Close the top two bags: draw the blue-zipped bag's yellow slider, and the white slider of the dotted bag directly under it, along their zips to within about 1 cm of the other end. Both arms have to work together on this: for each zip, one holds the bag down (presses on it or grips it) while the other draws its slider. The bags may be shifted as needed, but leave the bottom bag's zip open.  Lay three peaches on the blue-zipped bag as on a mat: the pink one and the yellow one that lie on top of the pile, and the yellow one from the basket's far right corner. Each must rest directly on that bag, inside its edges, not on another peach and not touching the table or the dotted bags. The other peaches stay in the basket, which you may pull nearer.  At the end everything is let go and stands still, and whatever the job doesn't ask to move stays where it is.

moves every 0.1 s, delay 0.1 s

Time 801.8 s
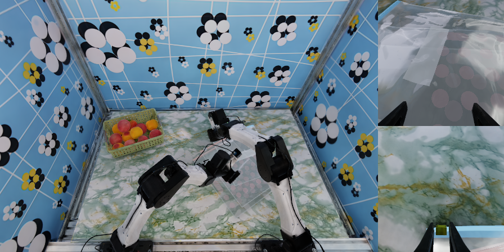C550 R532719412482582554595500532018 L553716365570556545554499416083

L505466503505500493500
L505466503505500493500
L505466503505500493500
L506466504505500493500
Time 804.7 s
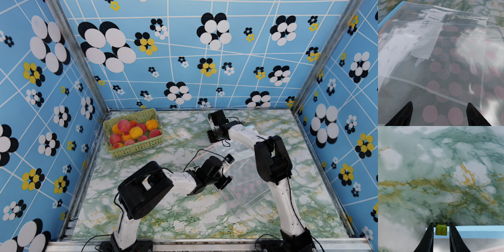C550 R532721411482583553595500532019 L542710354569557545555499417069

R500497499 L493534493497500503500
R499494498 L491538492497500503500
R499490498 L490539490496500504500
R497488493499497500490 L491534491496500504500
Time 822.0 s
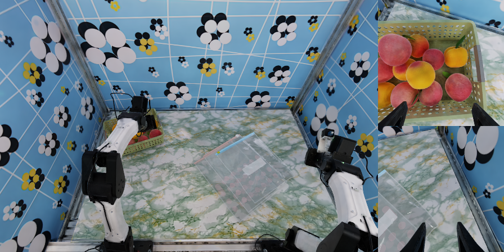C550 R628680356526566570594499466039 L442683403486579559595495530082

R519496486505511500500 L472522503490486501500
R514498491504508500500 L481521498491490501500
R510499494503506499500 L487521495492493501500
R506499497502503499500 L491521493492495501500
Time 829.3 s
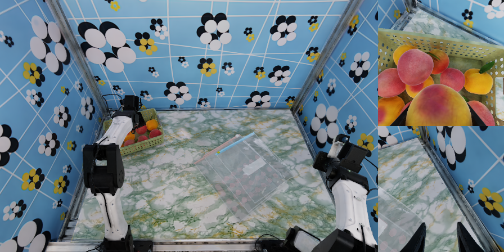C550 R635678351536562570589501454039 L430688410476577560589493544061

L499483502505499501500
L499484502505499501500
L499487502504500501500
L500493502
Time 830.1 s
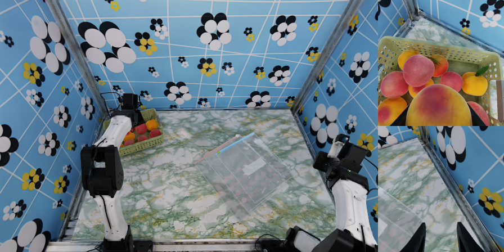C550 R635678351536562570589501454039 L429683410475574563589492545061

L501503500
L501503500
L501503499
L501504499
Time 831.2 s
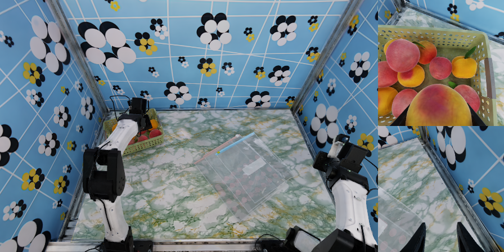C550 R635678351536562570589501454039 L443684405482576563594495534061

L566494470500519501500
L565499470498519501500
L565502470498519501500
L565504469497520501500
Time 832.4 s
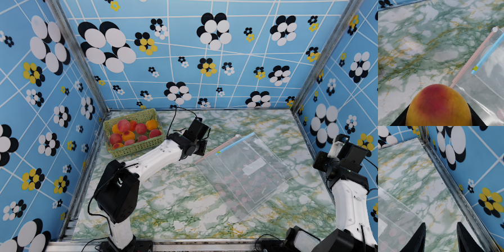C550 R635678351536562570589501454039 L510684375522577560594499467061

L569516468495522503500
L568516466494522503500
L568517466494522504500
L568518465494522504500
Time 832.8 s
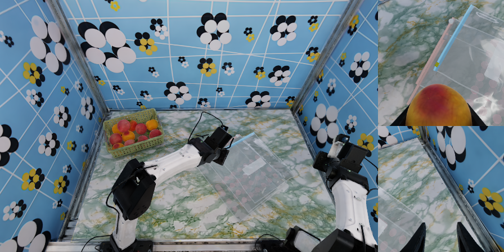C550 R635678351536562570589501454039 L534686366535578553584499446061

L566519464494522505500
L565521463494523505500
L565521463494523506500
L561525465494521506500
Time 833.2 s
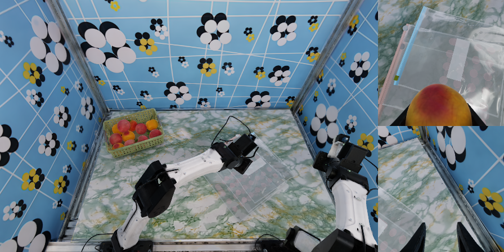C550 R635678351536562570589501454039 L557688356545579543569500428061

L556529466494519506500
L545539470494514507500
L538546475494509507500
L526551481494505507500
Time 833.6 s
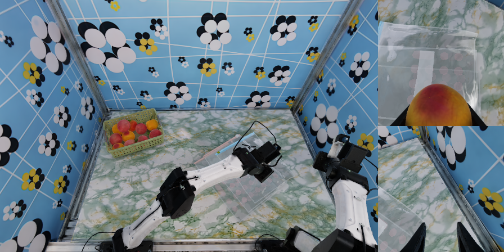C550 R635678351536562570589501454039 L578692348551579534556500417061

L518553486495502506500
L506549490495501506500
L501543494496500504500
L501533495496500502500
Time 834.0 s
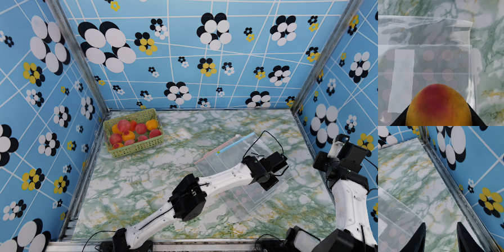C550 R635678351536562570589501454039 L584705345548582531553501415061

L501529496497500501500
L502519496
L502516496
L501513496
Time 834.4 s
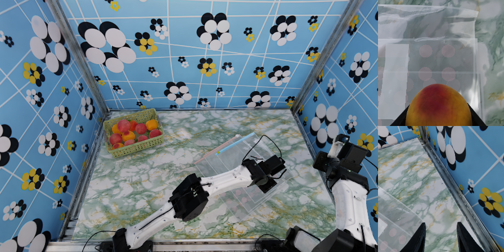C550 R635678351536562570589501454039 L584710345548583530553501415061

L501511496
L500511496497500500519
L499510496497500501519
L499509496497500501512
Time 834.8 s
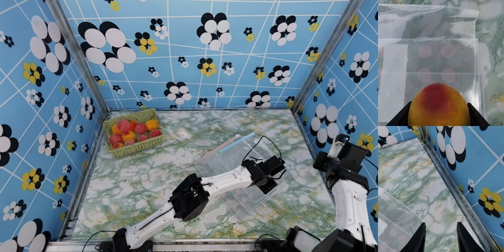C550 R635678351536562570589501454039 L584711345548582530553500415073

L500505497
L500505498
L499505499
L499504499
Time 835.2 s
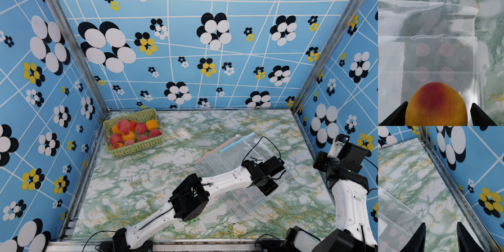C550 R635678351536562570589501454039 L584712344548583529553499415079

L499503500
hold
hold
L500498501
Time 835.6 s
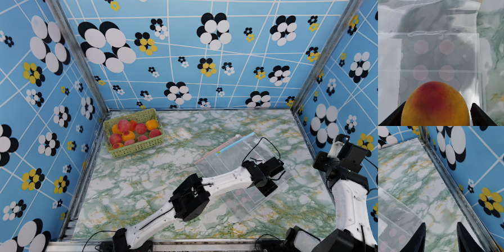C550 R635678351536562570589501454039 L584713344547584528553499415079

L501498501
L500498500
hold
hold
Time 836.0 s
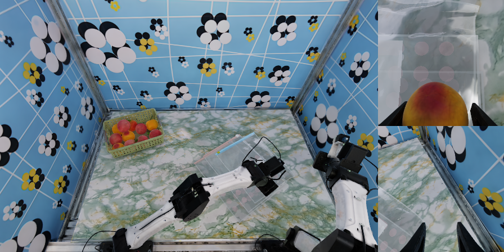C550 R635678351536562570589501454039 L584713344548583528553499415079

hold
L495486497
L491470495
L485457494
L482442494
L475432499502500497500
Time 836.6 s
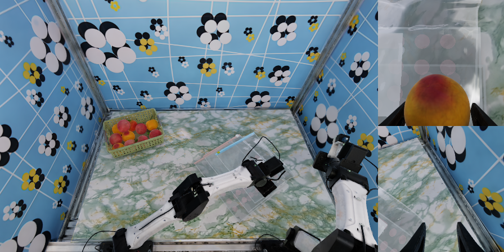C550 R635678351536562570589501454039 L581711343544585527553499415079

L468432505502500496500
L454444514502500497500
L445455523
L438462531502500497505
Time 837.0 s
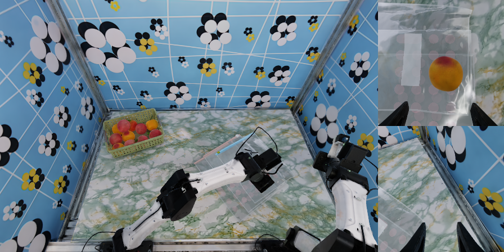C550 R635678351536562570589501454039 L571696342545585526553499415079

L439461534503501496505
L441459532504501494500
L443459530504502494500
L442462529504500494500
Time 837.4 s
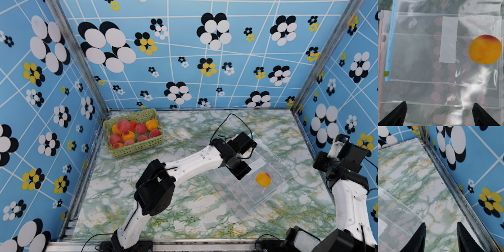C550 R635678351536562570589501454039 L549690353543586527556498417083

L440467529504499495500
L437474528504495496500
L436478528503493497500
L436481528504489497500
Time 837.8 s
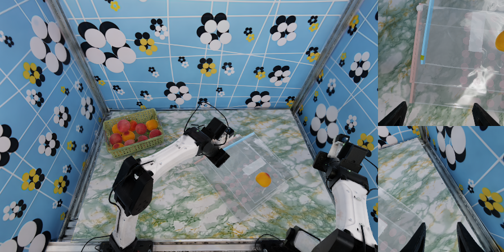C550 R635678351536562570589501454039 L528684363542586530562497421083

L435483529504487497500
L432487529504483497500
L432488530504481497500
L432490531504480497500
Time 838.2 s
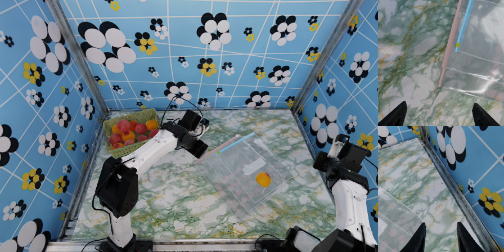C550 R635678351536562570589501454039 L505683373535586537575498434083

L432490532505479497500
L431490532505477498500
L430490532505477498500
L429489532505476499500
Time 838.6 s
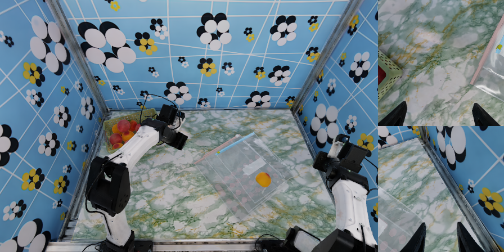C550 R635678351536562570589501454039 L483684383527586544588497453083

L428491533505476499500
L428493534504476500500
L429495537504476500500
L429496538504475501500
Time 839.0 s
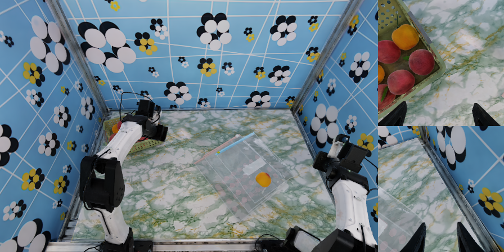C550 R635678351536562570589501454039 L459684393515585550597497477083

L428498535503475501500
L429497534503476501500
L429497532502476501500
L437498526501478501500
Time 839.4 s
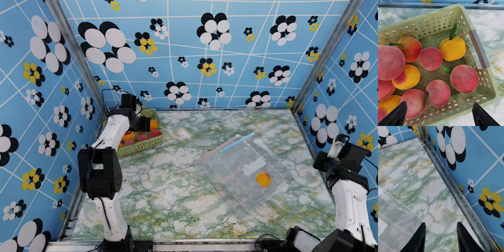C550 R635678351536562570589501454039 L437685405502584554600497502083

L444499521500481501500
L456499514500484501500
L464498510500487501500
L475498505499491501500
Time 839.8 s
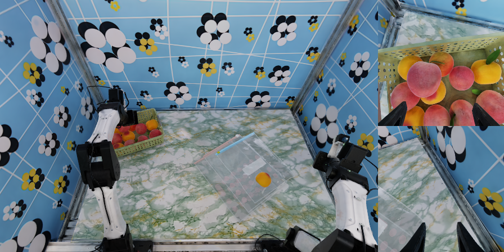C550 R635678351536562570589501454039 L421686412492584554598497520083

L483497503500493501500
L489497500500495502500
L492497499500497502500
L492497499500497502500
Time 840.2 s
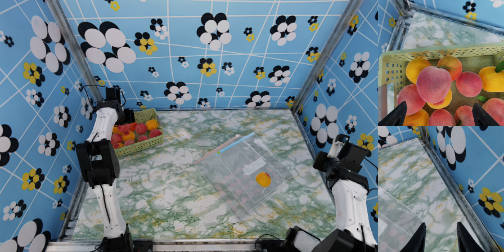C550 R635678351536562570589501454039 L417686414489584553597497525083

L493497499
L493497500
L493497500
L494497500
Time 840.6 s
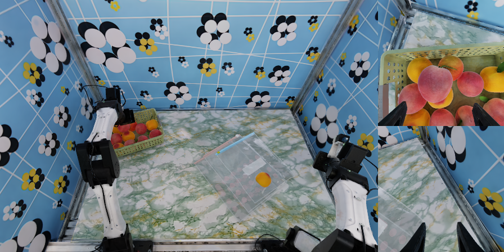C550 R635678351536562570589501454039 L417686413488584552597498526083

L495497500
L496498500
L498499500
hold
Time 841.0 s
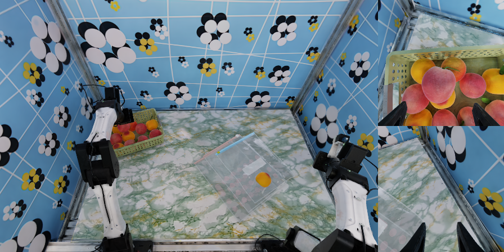C550 R635678351536562570589501454039 L415685414486584552596499527083

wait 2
L498514505
L495528511
L493537514
L493541515
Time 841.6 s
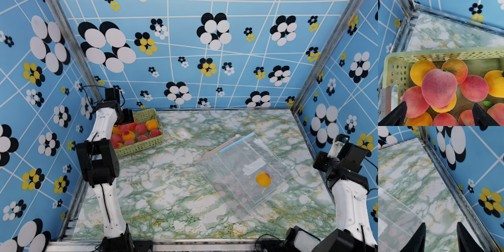C550 R635678351536562570589501454039 L414689415486584552596499528083

L496534511
L498524510
L499517508
L499514508
